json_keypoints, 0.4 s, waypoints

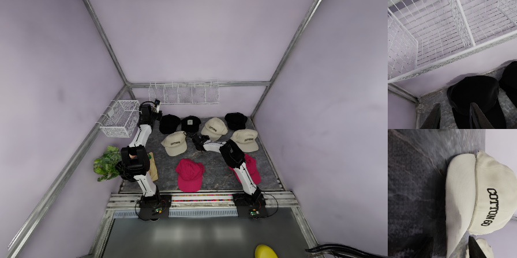R 475 -67 28, 76 -42 -49, 40 -28 87, 41. L 573 328 274, 93 -9 -35, -21 -93 -31, 31. Camera -104 60 872, 63 -1 -77, -2 -100 0
{"right": {"points": [383.6, -15.8, 86.3, 462.7, -58.0, 0.8, 487.5, -75.2, 54.4]}, "left": {"points": [461.8, 338.8, 316.2, 568.2, 304.3, 265.9, 578.7, 351.3, 281.4]}}

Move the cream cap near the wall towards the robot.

{"right": {"points": [407.4, -29.1, 88.6, 485.8, -68.9, 1.5, 511.6, -86.3, 54.0]}, "left": {"points": [461.6, 338.5, 315.5, 568.1, 304.0, 265.3, 578.6, 351.5, 280.9]}}
